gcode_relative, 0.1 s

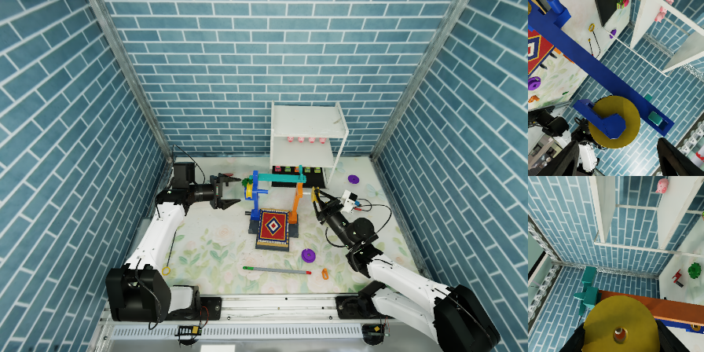R 301 -131 261, 84 52 14, 17 -2 -99, 55. L 315 144 279, 30 -90 -32, 64 -5 76, 70. Camera -122 58 892, 63 -1 -78, -1 -100 0

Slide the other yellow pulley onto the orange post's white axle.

T1 G91 G1 X-0.1 Y2.2 Z-0.5 A0.0 B0.1 C0.1 S14.5
T2 G91 G1 X0.0 Y0.0 Z0.0 A0.0 B0.0 C0.0 S70.4
